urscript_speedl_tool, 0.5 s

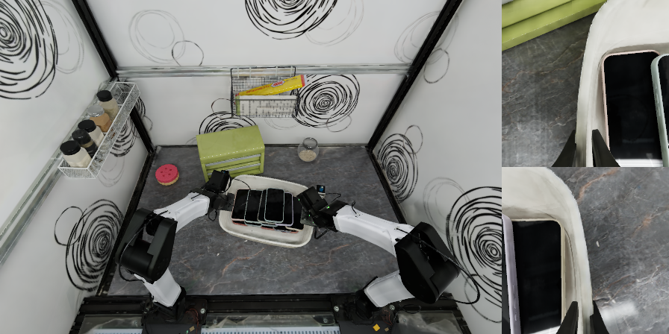R 239 820 431, 10 87 49, 97 2 -24, 13. L -103 821 500, 14 86 49, 98 -5 -19, 12. Camera 887, 0 77 64, 100 0 0

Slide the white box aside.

speedl(in_tool([-0.017, 0.060, -0.010, 0.00, 0.00, 0.00]), a=5) # right
rq_move(255) # right
speedl(in_tool([-0.014, 0.058, -0.009, 0.00, 0.00, 0.00]), a=5) # left
rq_move(255) # left
